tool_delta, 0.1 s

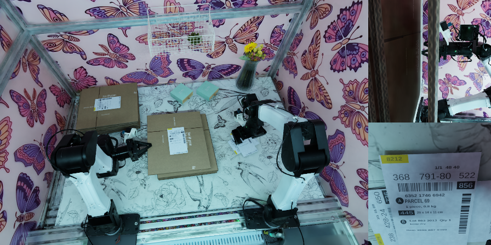R 265 833 425, -1 100 -1, 93 1 36, 94. L -172 791 376, 96 5 29, 4 -100 3, 6. Camera 876, -2 85 53, 100 3 0

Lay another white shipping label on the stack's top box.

R502501501500500498501 L500522499499500500494
